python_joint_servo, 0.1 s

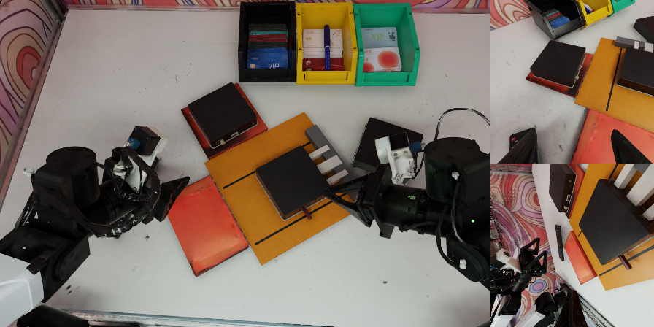R joints 24 61 25 -4 -34 67, 229 -97 133, 37 79 -49, -23 -44 -87, 0. L joints -17 58 19 4 17 14, 277 173 110, 68 -49 -54, -60 -80 -4, 71. Camera 18 3 696, 42 6 -91, 2 -100 -5
right.servo_j([0.424, 1.056, 0.443, -0.065, -0.596, 1.169])
right.gripper.move(0.000)
left.servo_j([-0.294, 1.005, 0.333, 0.071, 0.291, 0.243])
left.gripper.move(0.071)

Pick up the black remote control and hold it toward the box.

right.servo_j([0.424, 1.056, 0.443, -0.065, -0.597, 1.169])
left.servo_j([0.009, 0.896, 0.240, -0.122, 0.354, 0.325])
left.gripper.move(0.074)
